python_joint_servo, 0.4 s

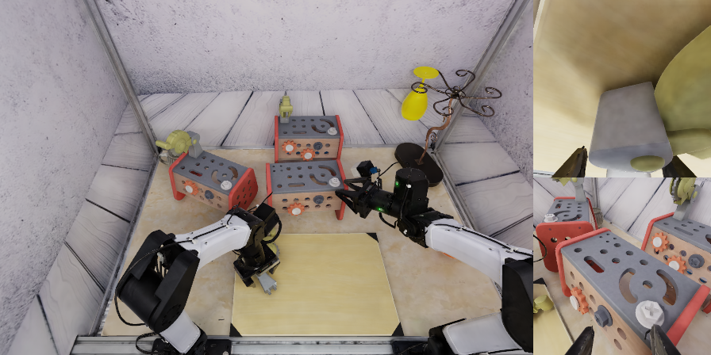R joints 16 84 45 16 -34 -13, 382 -105 200, 61 73 -31, 77 -64 1, 44. L joints -34 92 54 -54 14 -70, 188 129 42, -15 -18 -97, 59 -80 6, 56. Camera -125 94 848, 65 2 -76, 1 -100 -2
right.servo_j([0.281, 1.462, 0.790, 0.282, -0.586, -0.225])
right.gripper.move(0.044)
left.servo_j([-0.589, 1.610, 0.938, -0.945, 0.238, -1.229])
left.gripper.move(0.056)

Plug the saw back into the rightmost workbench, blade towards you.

right.servo_j([0.280, 1.470, 0.775, 0.282, -0.690, -0.261])
left.servo_j([-0.602, 1.638, 0.909, -0.882, 0.251, -1.251])
